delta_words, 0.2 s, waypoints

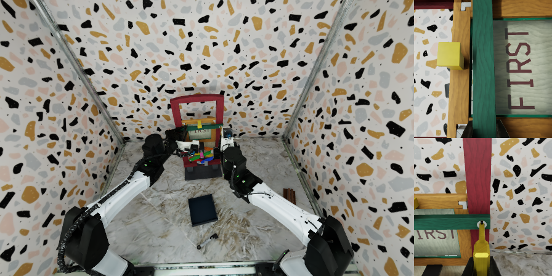R 56 507 478, -10 3 99, 99 0 10, 12. L -109 504 526, 49 -1 87, 1 100 0, 19. Camera 865, -2 73 68, 100 2 0

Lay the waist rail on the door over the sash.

R away 3 tipaway 0 close 12 L right 0 tipaway 0 close 14
